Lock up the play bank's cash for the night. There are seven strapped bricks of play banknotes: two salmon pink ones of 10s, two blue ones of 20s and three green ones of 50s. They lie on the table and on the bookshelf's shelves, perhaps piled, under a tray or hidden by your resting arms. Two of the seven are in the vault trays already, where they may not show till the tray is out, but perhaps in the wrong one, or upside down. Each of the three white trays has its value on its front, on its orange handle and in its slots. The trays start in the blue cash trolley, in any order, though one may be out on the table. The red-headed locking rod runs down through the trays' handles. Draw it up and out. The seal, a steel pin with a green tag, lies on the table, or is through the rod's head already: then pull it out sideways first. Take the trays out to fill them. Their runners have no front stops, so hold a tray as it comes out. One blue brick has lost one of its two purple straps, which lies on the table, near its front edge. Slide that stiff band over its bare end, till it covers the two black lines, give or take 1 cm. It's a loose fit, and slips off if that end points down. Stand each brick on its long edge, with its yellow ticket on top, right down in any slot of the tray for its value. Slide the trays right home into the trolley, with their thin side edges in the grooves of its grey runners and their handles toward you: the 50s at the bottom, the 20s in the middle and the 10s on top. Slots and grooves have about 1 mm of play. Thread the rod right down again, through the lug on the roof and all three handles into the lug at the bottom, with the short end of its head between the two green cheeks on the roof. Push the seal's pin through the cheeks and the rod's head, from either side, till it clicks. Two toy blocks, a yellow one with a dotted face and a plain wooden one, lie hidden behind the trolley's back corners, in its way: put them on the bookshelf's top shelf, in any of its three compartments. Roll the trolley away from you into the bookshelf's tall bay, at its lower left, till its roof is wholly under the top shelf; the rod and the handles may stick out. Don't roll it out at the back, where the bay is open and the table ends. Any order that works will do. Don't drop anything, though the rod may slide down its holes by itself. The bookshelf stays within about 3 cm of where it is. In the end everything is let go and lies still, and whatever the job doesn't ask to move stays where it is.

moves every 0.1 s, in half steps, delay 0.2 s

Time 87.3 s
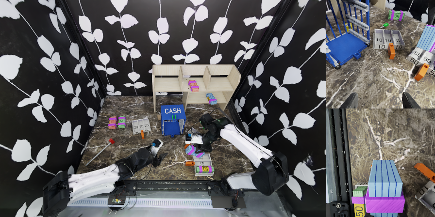C550 R549687329462591482513524596026 L504688327573541555564486425056

R455454497483512536490 L485464448475520491500
R453452501485512538490 L491446462478518486500
R452450505486514539490 L493434469479518478500
R448446510485514543490 L492412476480518471500
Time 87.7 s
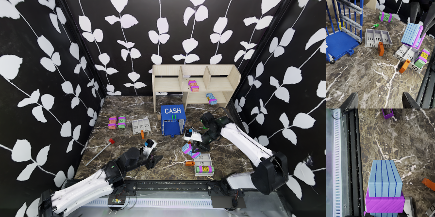C550 R544682329447582477514535592026 L499682320580541545557475422056

R441436511484518550490 L495396476477522460500
R434428513482520556490 L496394475472528456500
R430422515480520560490 L502396474468530452500
R430418512478520563490 L510392474468534449500
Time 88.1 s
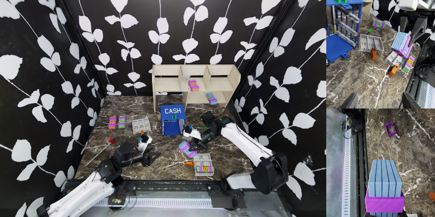C550 R538677330434571476515544588026 L495671321586534539551461423056

R432414506481518563490 L518390474468538449500
R434406505483516563490 L519384479469536448500
R438406500487514559490 L515394487475530456500
R445408501490512556490 L511406494481522464500
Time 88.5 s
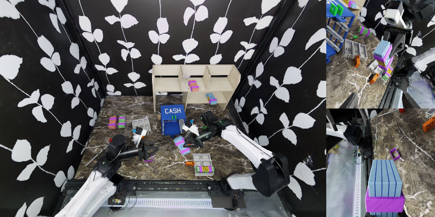C550 R531671333417552479515557581026 L494660323594520527534437430056

R453412498493508553490 L507428493490516475500
R459412498495506550490 L505446488498512485500
R463412493500504548490 L504458487502508489500
R467410492501504547490 L502464489504506493500
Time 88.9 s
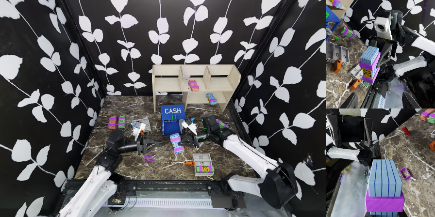C550 R524665333407532484510567574026 L496652324598508518518425436056

R470410492502506548490 L501468490505504494500
R473408494505508548490 L501470490505504494500
R474404496505512551490 L501474493507504495500
R477402498505514551490 L500482494506502497500
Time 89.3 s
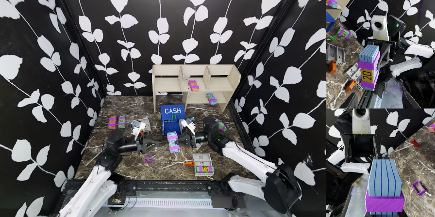C550 R520660332403518485503573568026 L496651323598507517516424437056

R486414501508514545490 L500490494
R489438501506510535490 L500496497
R490456499506508527490
R490468493504506520490
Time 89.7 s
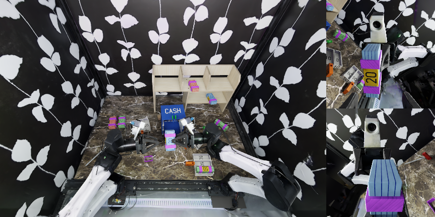C550 R516653331401499489492576565026 L496648323599504516513426435056

R491476492504504517490
R493480493505504515490
R493484493504504514490
R493486493504504514490
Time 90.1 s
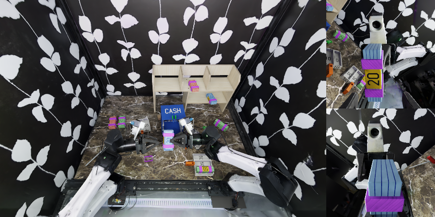C550 R513652330401494490489577563026 L496647322599504516513426434056

R497480494506504514490
R503476497509504514490
R506472500511506512490
R507472498511504512490
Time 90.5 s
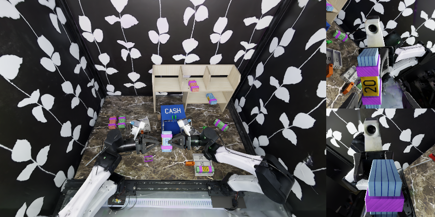C550 R511654329401493490488579560026 L496647322599504516513426434056

R506474497511504512490
R506474497511504512490
R506476497512504511490
R504478496509502508490
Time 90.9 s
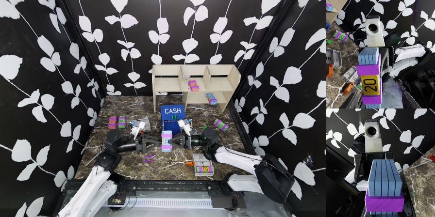C550 R511654330401492491488579560026 L496647322599504516513426434056

R504482496507502507490
R504486496506500505490
R503492497
hold
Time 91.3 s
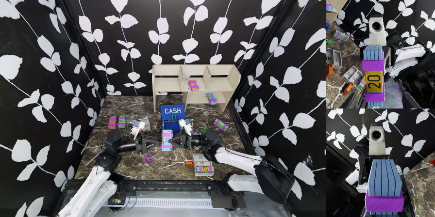C550 R512652329401489492486577563026 L496647322599504516513426434056

hold
hold
hold
hold
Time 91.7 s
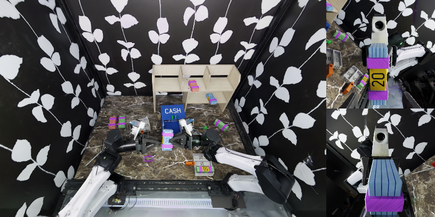C550 R512650329401487492485575564026 L496647322599504516513426435056

hold
L515500513501496501500
L525498523504494501500
L533496529506492503500
L521494527507490501500
L516488518510492498500
L516486509508496497500
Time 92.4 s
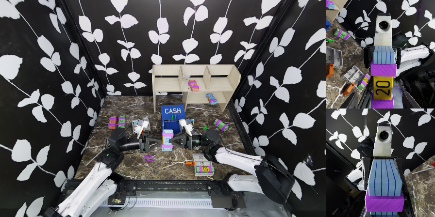C550 R512650329401487492485575564026 L500649325598507517516425436056

L520488505508500497500
L517490505506500497500
L514492502506502497500
L514492499506502497500
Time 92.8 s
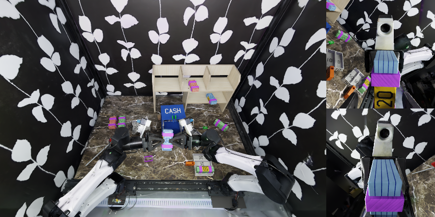C550 R512650329401487492485575564026 L502649326598507517517425436056

L515492495503504497500
L512492495
L507490498
L504488501
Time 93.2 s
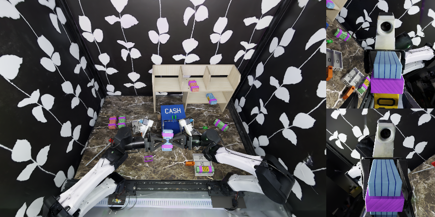C550 R512651329401488492485575564026 L504649326598508516516425436056

L501488501
L501488501
L500488500
L500490500
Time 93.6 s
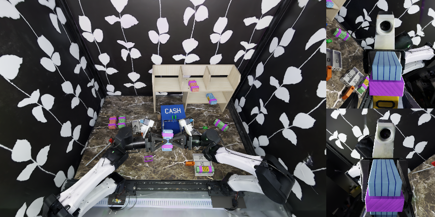C550 R512651329401488491485576564026 L505650326598508516516425436056

L501494499
hold
hold
hold
